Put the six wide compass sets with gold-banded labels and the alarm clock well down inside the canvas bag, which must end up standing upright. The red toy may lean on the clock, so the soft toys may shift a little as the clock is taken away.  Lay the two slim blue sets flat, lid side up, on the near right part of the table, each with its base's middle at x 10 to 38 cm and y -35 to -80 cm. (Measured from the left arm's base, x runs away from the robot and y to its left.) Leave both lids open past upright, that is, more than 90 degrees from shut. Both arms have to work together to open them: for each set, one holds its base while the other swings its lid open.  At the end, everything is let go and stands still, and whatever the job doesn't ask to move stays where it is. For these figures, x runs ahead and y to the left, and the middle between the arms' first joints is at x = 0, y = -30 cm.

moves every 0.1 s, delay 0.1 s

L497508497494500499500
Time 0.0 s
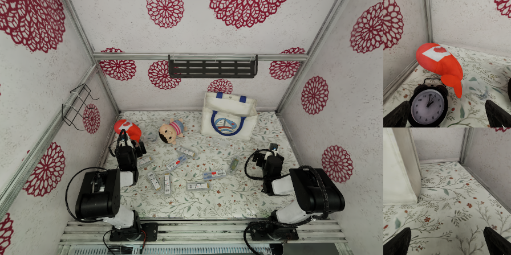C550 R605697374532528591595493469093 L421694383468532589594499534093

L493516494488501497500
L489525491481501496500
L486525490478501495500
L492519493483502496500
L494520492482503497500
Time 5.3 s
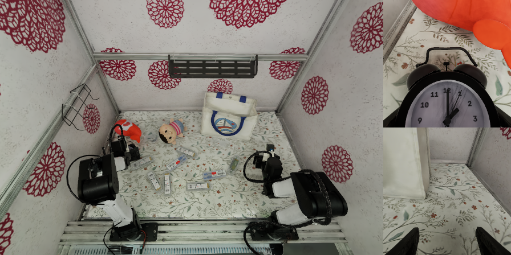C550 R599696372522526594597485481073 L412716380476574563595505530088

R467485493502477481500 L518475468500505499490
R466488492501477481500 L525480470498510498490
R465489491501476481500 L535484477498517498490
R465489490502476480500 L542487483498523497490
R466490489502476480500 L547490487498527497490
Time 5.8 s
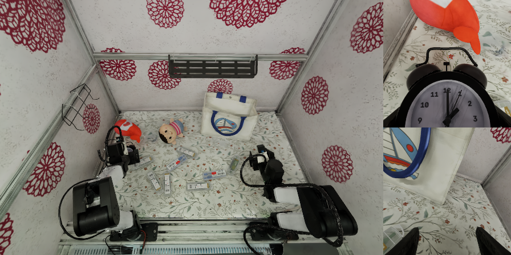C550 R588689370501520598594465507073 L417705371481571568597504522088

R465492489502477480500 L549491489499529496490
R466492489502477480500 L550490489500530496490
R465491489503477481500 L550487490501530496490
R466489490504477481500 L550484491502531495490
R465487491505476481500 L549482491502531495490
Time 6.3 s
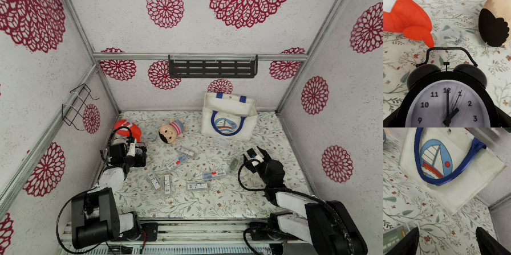C550 R576685366479519596579445529073 L432702368506572569600501490088

R466483492507476482500 L548478492503531495490
R466481492508476482500 L548474494504531494490
R465481491508476482500 L549472493505531494490
R465481490508476482500 L549473491505531493490
R466481489508476483500 L549475489503531493490
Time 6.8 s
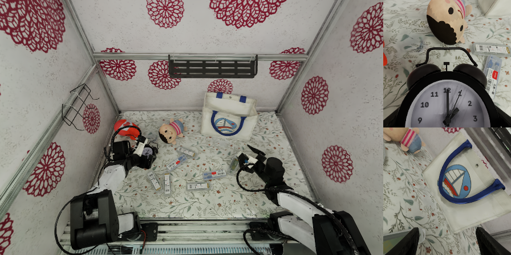C550 R564681363457520588555429543072 L446697366532570564591497458088

R467482488508476484500 L549477488502531493490
R467482487509475484500 L548478488502531493490
R466481487510475484500 L548480487501532492490
R467480486511475485500 L548480485501531492490
R467479485511475486500 L548479485501531492490
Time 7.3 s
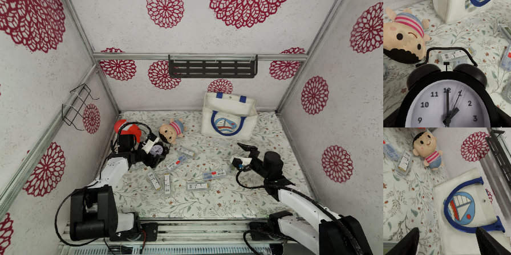C550 R552675360438522575527416547072 L461691365555565551571495430088

R468480485511475486500 L548479483501531491490
R468481485511475486500 L547478483501531491490
R469483485511475487500 L547479482500531491490
R470485484511475488500 L547478481500531491490
R469488484511474489500 L547478480499531490490
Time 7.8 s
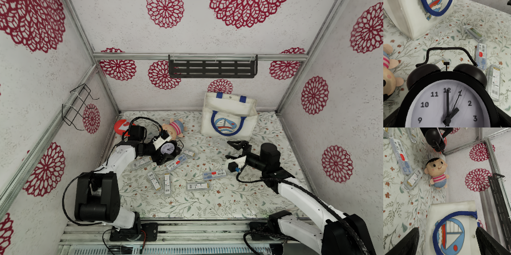C550 R542667356422524558500408539072 L476686365573561531542496409088

R468488485511474489500 L546478478499531490490
R467492487511473490500 L546478477498530490490
R467494488511474491500 L545478476498529490490
R477498490508480494500 L532481477496522491490
R481500491507483495500 L528481477496519491490
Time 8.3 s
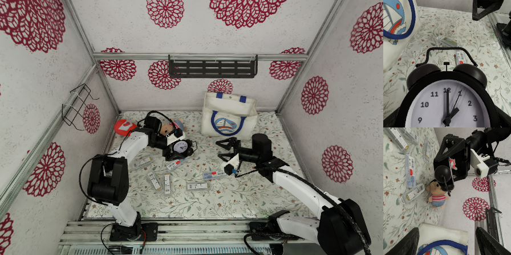C550 R530665353412529536479405524072 L492682364582557506508500400088

R484500493505486497500 L525482477495517492490
R483499495505487497500 L526481479495517492490
R485499495504489498500 L524482479494516492490
R490498495503492499500 L520484479493513493490
R494496495502494500500 L515485479492511493490
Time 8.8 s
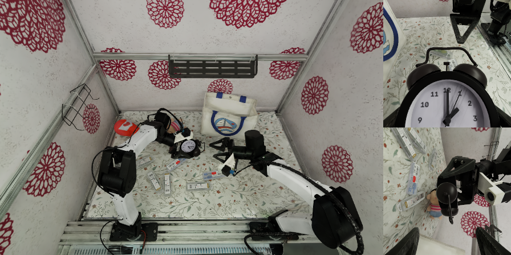C550 R526667352409532526472405516072 L501680363584554493490503401088

R496495495501496500500 L514485480492509494490
R496495496501496500500 L514484481492509494490
R497495496500497501500 L514484481492508494490
R497495496500497501500 L513484481492508494490
R497496497 L511485481492507494490
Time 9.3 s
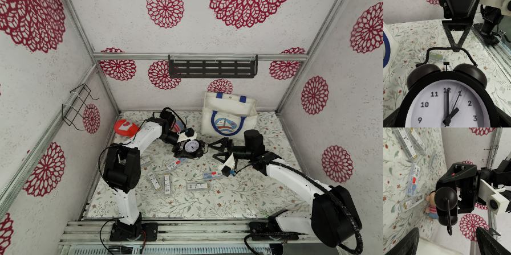C550 R525667352408532524471405514072 L504679362584553486481505402088

R498497498 L508486483491505494490
R499499499 L506486483491504495490
L505487484491503495490
L505486484491502495490
L505487485491502495490
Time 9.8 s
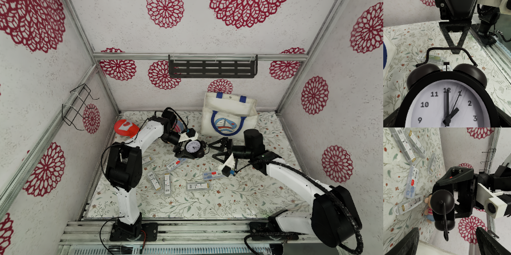C550 R524665351407531522471405513072 L506679362583553484477505403088

L505487485491502495490
L504488486491502496490
L503490489493501497490
L501494492495501498490
L500497495497500499490
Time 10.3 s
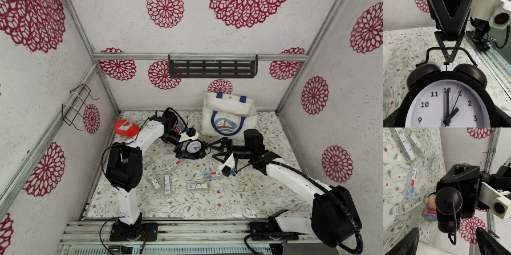C550 R524666351407531522471405513072 L507676359585548479476501403088

L499499498
hold
hold
hold
R491502503
R482503506
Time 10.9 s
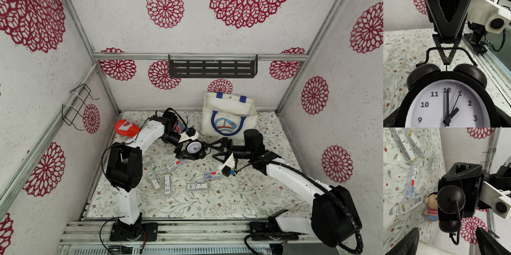C550 R524666351407531522471405514072 L507675358585547478476498403088

R474504509
R472501513
R473497516503504501500
R473497517503504502500
R482494515503505502500
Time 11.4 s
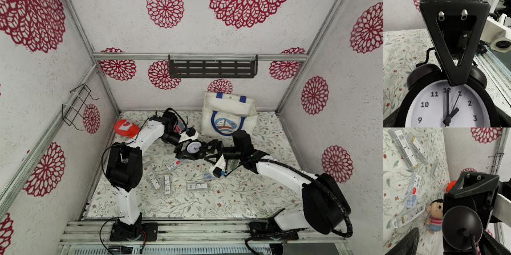C550 R514671352408534517468406515072 L507675358585547478476498403088

R491492513503505502500
R498489510503505502500
R499489509503504502500
R499489508503503502460
R499489507503503502460
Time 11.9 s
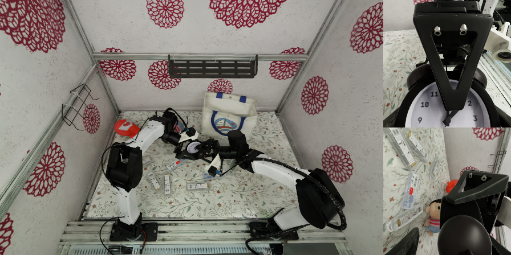C550 R511672354408534519469406514063 L507675358585547478476498403088

R500493505501503501460
R502499503500502500460
R502499503499502501460
R502499503499502501460
R501499502
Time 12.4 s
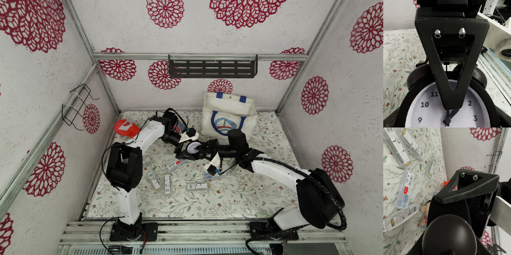C550 R510670354407532520470405513041 L507675358585548478475499403088

R501499502
R501499502
R501499502
R501499502 L500499499500500500514
R501499502 L500499499500500500506
L500499499500500500506
hold
R500500499503498499490
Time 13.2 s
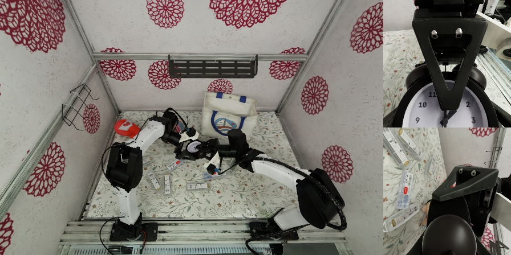C550 R510669355408532521471406517041 L507675358585547478476499403092

R500500498503498499490
R500500498503498499490
R500500499503498499490
L487495502
L475489506
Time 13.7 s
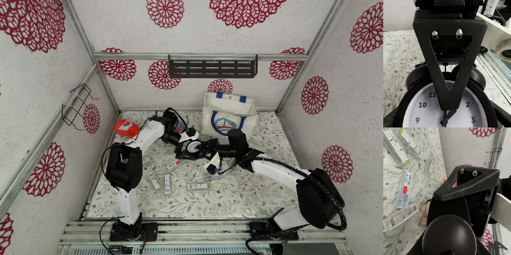C550 R510669355408532521471405514041 L507675358585547478476499403093

R512493497500502499490 L464484509499499501500
R525486496498505498490 L457485512499497502500
R535480498496510497490 L455502507497494506500
R537474499495512497490 L456518503495492509500
R529479498495511498490 L462524501496493510500
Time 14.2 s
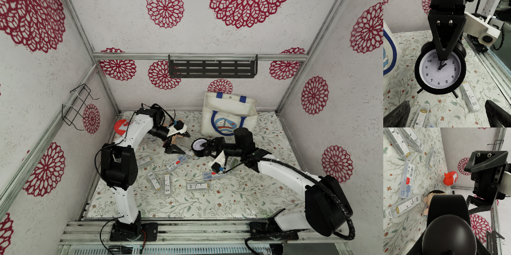C550 R518666356410534528470406516041 L494668362587547485482501402093

R522483507493512497490 L461528499498493513500
R518480516492514498490 L460529500499492515500
R516475522493515499490 L457533500500491516500
R514468526494516500490 L455535503501491517500
R511465527494516500490 L456536505501490517500
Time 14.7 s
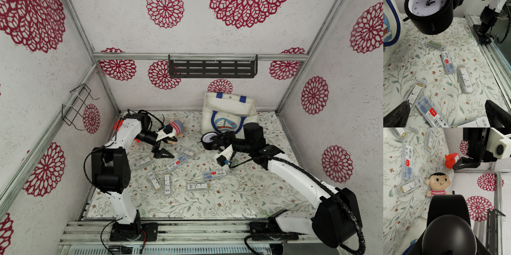C550 R527659361419540543469409526041 L480674360583555493494495400093

R509464529494515500490 L456536506500490517500
R506475521494511500490 L466530506500493514500
R507478521493512500490 L465529506500493514460
R508479522492513500490 L463530505500492515460
R508471528493514500490 L458533503499490516479
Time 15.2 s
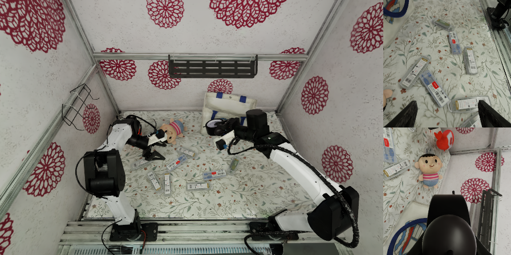C550 R530647372428543555473410534041 L467683360576565502506495400064

R507474522495512501490 L464528504499492514500
R510478524495513501490 L463529505499491514500
R513483526494514501490 L460531505499491515500
R515482534493516500490 L454535503498489516500
R518484537493517500490 L451535503499489517500
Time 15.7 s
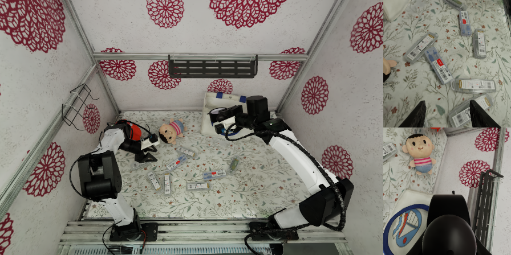C550 R534638383439546565478412542041 L455690360567573510519496402053

R520488536493518500490 L451536503499489518500
R520492534492518501490 L451535503499489518500
R521499535491517501490 L450535504499488518500
R521503535491516501490 L450533504498489517500
R520506532491515501490 L454531504498490516500
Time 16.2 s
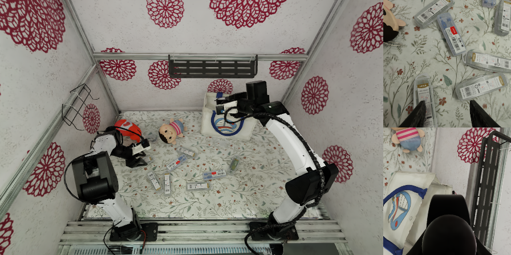C550 R542634399456552573486415552041 L440700360554582518533499406053

R516506524492512501490 L461527504498492514500
R511507517493509502490 L467526501497493512500
R508506512494506503490 L471525500497494511500
R506505510495504503490 L474523500496494510500
R504504510496503503490 L477522500496495509500
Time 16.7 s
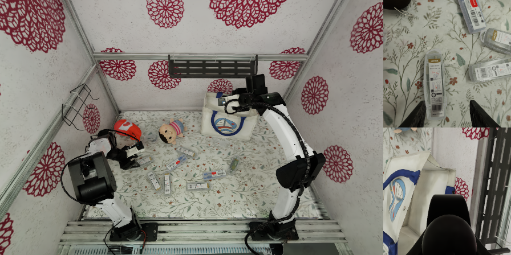C550 R548637409467559574493420560041 L429705360543587523541504409053

R502504509496502503490 L479520501496495508500
R500503507497502503490 L480520500496496507500
R500503507497502503490 L481520499495496506500
R500502507497501503490 L481520498495496506500
R500502508497501503490 L482521498495496506500
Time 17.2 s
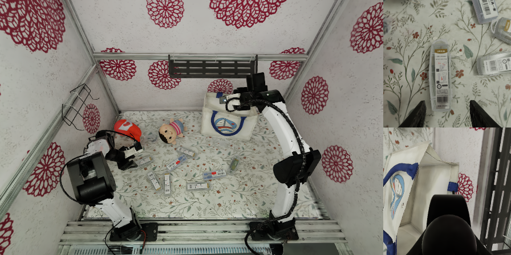C550 R551639412469562572495423564041 L425707361538589526544507410053

R499501506498501503490 L485520498495496505500
R496501502498500503490 L487519498495497504500
R494499500499500503490 L489518498495498504500
R494498501500500503490 L489518498495498504500
R494497501500499504490 L489518497494498504500
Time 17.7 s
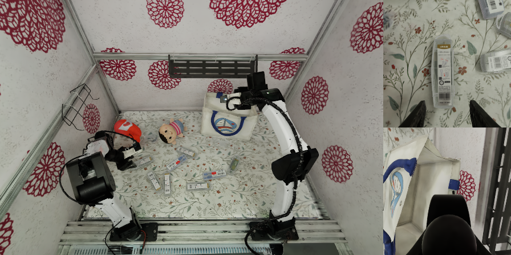C550 R552640414471563572496424565041 L424708361536589526545508411053

R494497501500499503490 L490517497494498503500
R494497501500499503490 L491514497495498503500
R494498501 L494508499498499502500
R495500500 L496502501
R496501499
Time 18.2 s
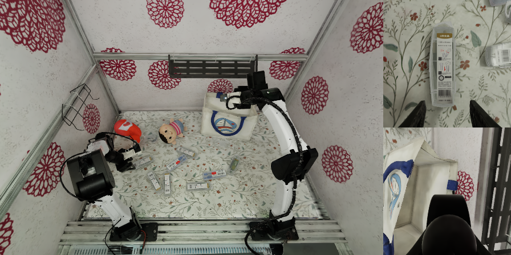C550 R552639414470562572498424565041 L421712360534591523546505411053

R497501499
hold
hold
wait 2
R509507510498502500490 L501506502
R517513521495504500490 L501513504
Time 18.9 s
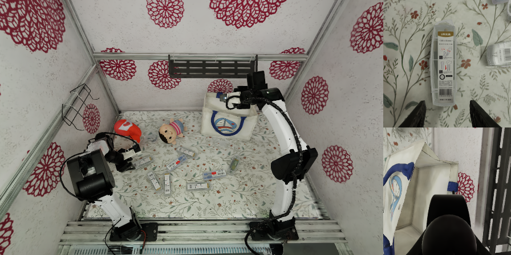C550 R551640414469562572498424565041 L421712360533592523546505412053

R515513520495504500490 L501513504
R523525516492504503490 L502515503
R527534506489503507490 L501515504
R523529503490502509490 L501514504
R517528508490501514490 L502517503
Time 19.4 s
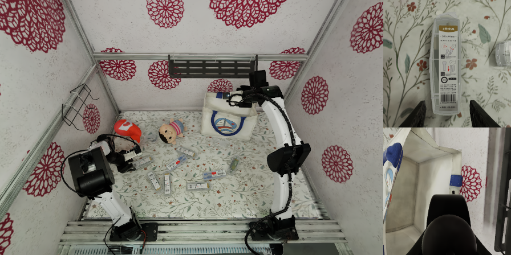C550 R558647421469567568503430571041 L421718361533592522546504412053

R508521512492500518490 L502519503
R497523515491498523490 L502514503
R492524517490497525490 L502508503
R486521516490496526490 L502504502
R481517514491495527490 L503504500
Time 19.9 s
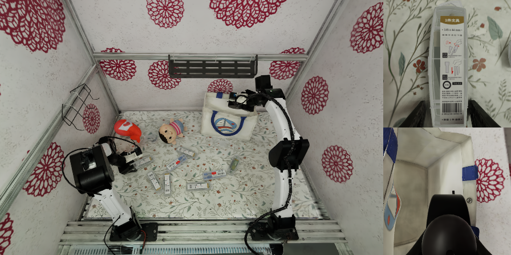C550 R563658427456568559519443580041 L421722362534591523547505412053

R476519509490494527490 L503504500
R472522506489493527490 L503504500
R473528505489495521490 L502504499
R476534504488496515490 L502504499
R478538502488497510490 L502504498
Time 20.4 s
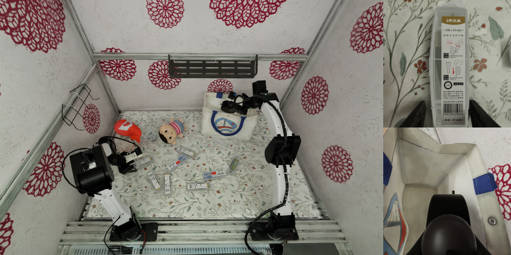C550 R557668431436560548530461587041 L420722362533591524547506412053

R487543501488500501490 L502504498499500500460
R493544500490503494490 L502504498498500500460
R497530498493503492490 L501504497498501501464
R508530497493505487490 L501504498498501501464
R518537496492507482490 L501504498499501501464
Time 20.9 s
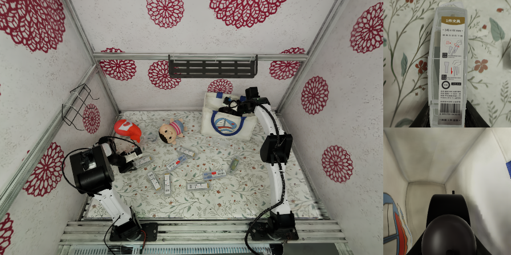C550 R553682433438566543531471590041 L421722362534591524547506412038

R527545495490509478490 L501504498
R532548493489509475490 L501504498
R530543492490508477490 L501504497
R527535492492506479490 L501504497
R518523492494503485490 L501490497
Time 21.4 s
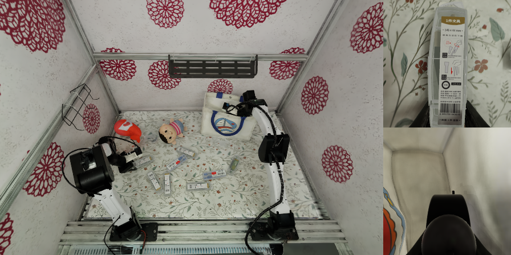C550 R562695433459581542535472589041 L421722362534591524547506412038

R510515492496501490490 L501476497
R505512493496499494514 L508465502500503499490
R502510493497498495510 L516453506503504498490
R497506493497497499509 L526449514508506496490
R493503493498496502500 L533448519512507494490
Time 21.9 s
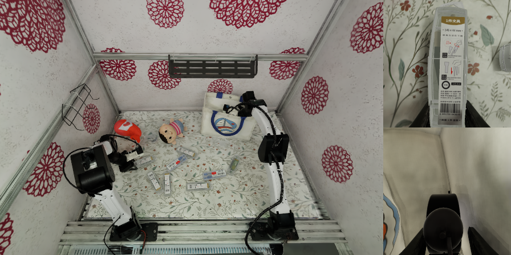C550 R565697433467584542535470589051 L423719362534592521544504410038

R490499494499496504500 L538451522513508491490
R490499494498496504500 L530460518511505491490
R486492494500495508500 L530460520511505490490
R481485494501493511500 L533458522513505490490
R477480495502492514500 L539453527515507489490
